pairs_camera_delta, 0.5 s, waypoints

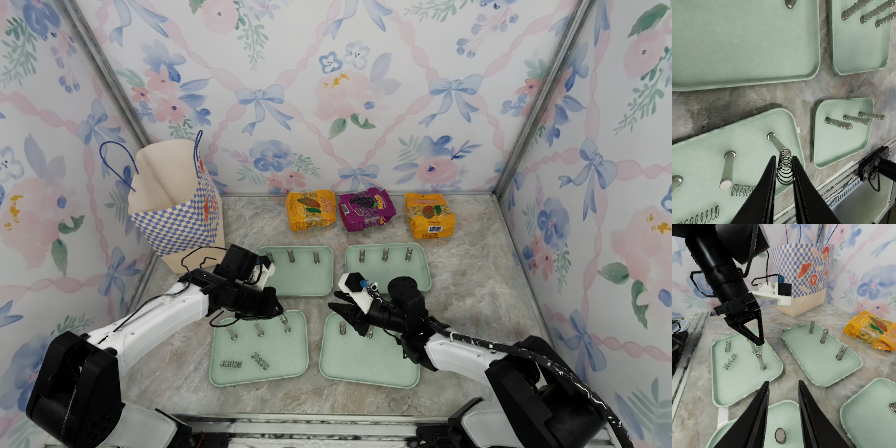R 1 180 798, -87 -13 48, 43 -69 59, 30. L -147 214 844, 47 40 79, 88 -19 -43, 16. Camera 878, -3 -64 -76

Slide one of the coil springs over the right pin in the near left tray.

R: position x=+0 y=+0 z=+0 grip=+1 | L: position x=+7 y=+1 z=-1 rotation rx=+9.9 ry=+8.2 rz=+16.8 grip=-16
